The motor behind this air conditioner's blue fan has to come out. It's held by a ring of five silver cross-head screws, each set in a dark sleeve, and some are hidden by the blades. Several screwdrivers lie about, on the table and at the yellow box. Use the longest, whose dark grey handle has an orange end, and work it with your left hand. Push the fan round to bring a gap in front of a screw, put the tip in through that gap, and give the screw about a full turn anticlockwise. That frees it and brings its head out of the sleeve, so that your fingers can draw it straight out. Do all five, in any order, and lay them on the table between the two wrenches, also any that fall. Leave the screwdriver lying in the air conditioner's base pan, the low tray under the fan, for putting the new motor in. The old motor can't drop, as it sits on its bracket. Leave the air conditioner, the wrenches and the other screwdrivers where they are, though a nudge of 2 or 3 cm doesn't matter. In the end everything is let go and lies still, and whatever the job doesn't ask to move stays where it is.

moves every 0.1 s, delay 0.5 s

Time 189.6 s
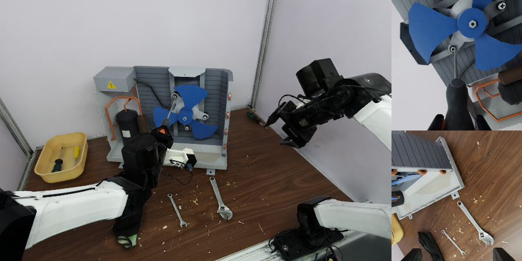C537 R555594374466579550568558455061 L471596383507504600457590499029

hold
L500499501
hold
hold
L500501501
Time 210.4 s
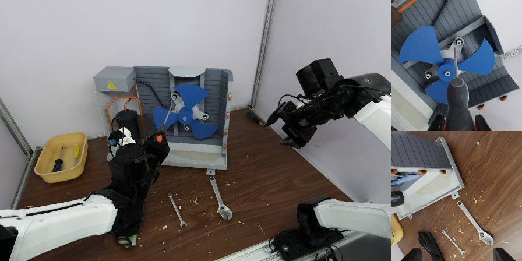C537 R555594374466579550568558455061 L470597377516502599559420492029

L500489505510501581490
L498488505511500580490
L499488505511500580490
L500488505511500580490
L500488507508500558490
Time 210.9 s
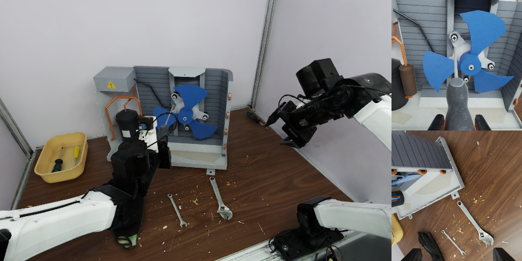C537 R555594374466579550568558455061 L470598377516508598598506484029

L500489509506499535490
L500490509504499516490
L501492508503499507490
L501491507503499502490
L501490507
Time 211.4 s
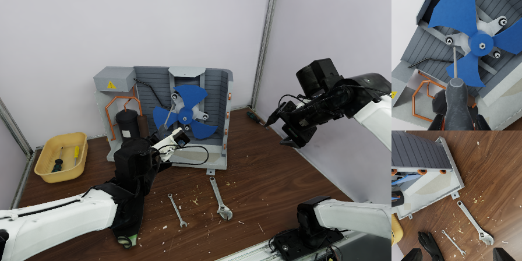C537 R555594374466579550568558455061 L469598377511509599549586487029

L501490507502499498490
L501490506502499498490
L501491503502499498490
L500496502
hold
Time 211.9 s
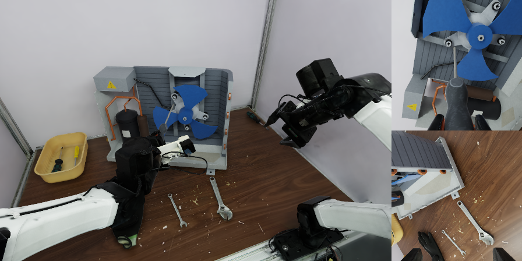C537 R555594374466579550568558455061 L470597378510509599527596489029

hold
hold
hold
hold
hold
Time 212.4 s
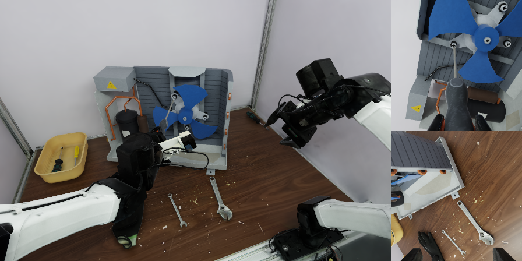C537 R555594374466579550568558455061 L470595379509507599528596490029

hold
hold
L499499492
L499499484500500499490
L497499478
L496503472499500499490
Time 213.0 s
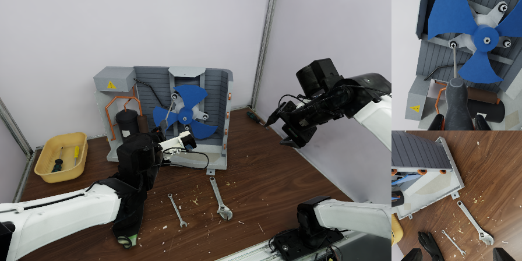C537 R555594374466579550568558455061 L470595380509507599528595491029

L495512470497500500490
L495521470494499501490
L496538477493499503490
L497552484493499503490
L496553490494499504490
L498553494495500503490
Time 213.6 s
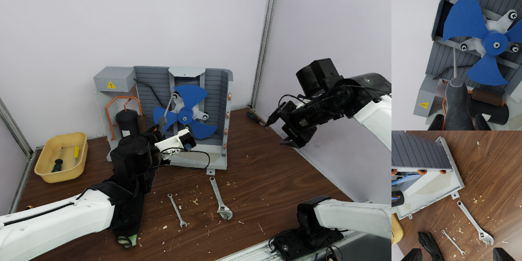C537 R555594374466579550568558455061 L470590374509501600533594496029

L500547495
L501539496
L501542495
L500540495
L499529495
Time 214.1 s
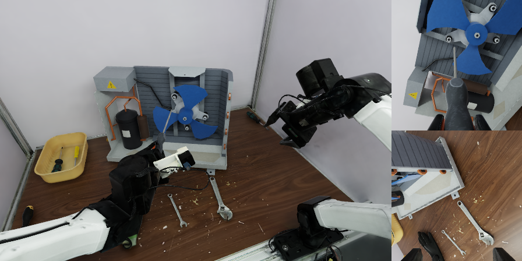C537 R555594374466579550568558455061 L469601368509507599532594491029

L498526495
L498520496504500498490
L498519501503500498490
L497519505
L496509508
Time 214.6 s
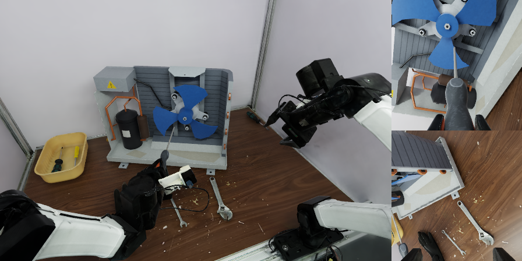C537 R555594374466579550568558455061 L470617368509510599530595488029

L496503512
L498502514
L501504514
L501507513500503502490
L500509513499503502490
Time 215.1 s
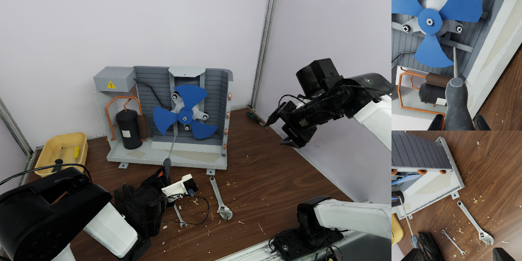C537 R555594374466579550568558455061 L471628370508509599531594489029

L495505511498503503490
L491500508498503503490
L488497504498503504490
L487494501497503506490
L488490499498503514490
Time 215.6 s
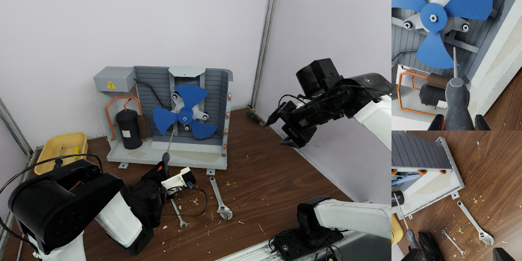C537 R555594374466579550568558455061 L470628377507506600533594492029

L488488498499503522490
L491493498499502519490
L494497497499501514490
L497501497499501509490
L497501497499501506490
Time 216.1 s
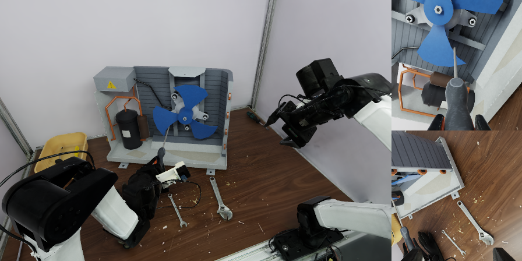C537 R555594374466579550568558455061 L465625381507505600532594493029

L497501497499500504490
L497501497499500503490
L497501497
L498502497
L498502498
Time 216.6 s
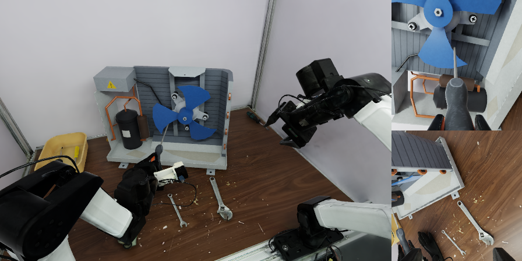C537 R555594374466579550568558455061 L463623381508506599518598493029

L498503498
L499503498
L499502498
L500501498
L500500499
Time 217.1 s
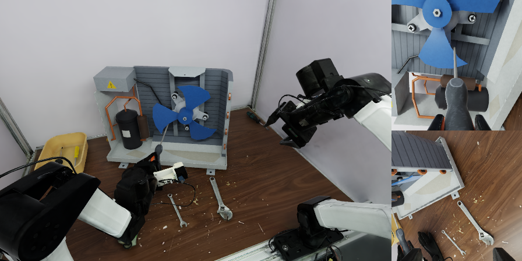C537 R555594374466579550568558455061 L463622381509506599515599492029

hold
hold
L497494500501500508490
L494488501502500517490
L492482501502500524490
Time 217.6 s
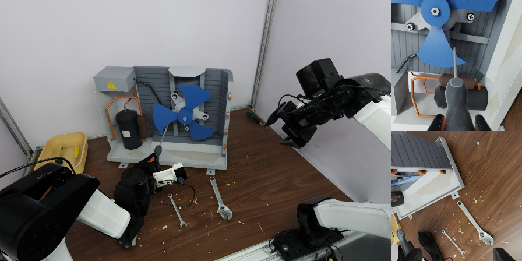C537 R555594374466579550568558455061 L462623380508507599515599492029

L491478502503500527490
L492477503503500529490
L494476504503500530490
L495476505503500530490
L497475507504499530490
L502485506504499522490
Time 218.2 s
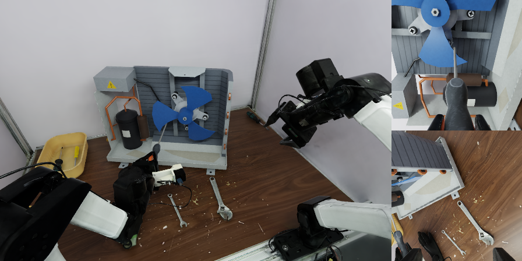C537 R555594374466579550568558455061 L461620380508507599500600493029

L506494505504499513490
L506496505503499507490
L507500504503499503490
L509502503
L508503503
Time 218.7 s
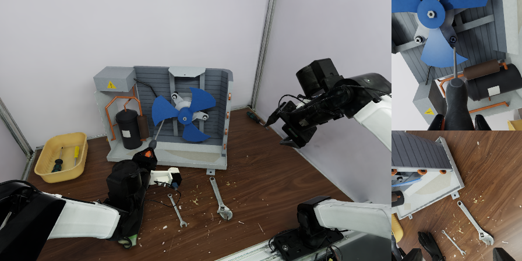C537 R555594374466579550568558455061 L459615379507507600466594496029

L508505502
L507507502
L507507502
L505506502
L504505503
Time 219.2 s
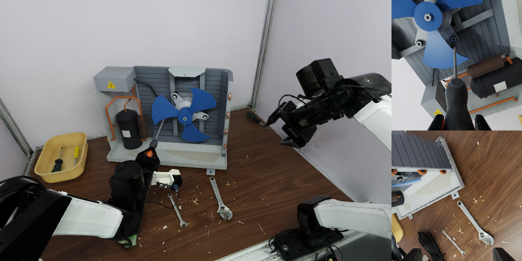C537 R555594374466579550568558455061 L460615379505505600458591497029

L504505504
L504506505
L504506506
L504504506
L504502506
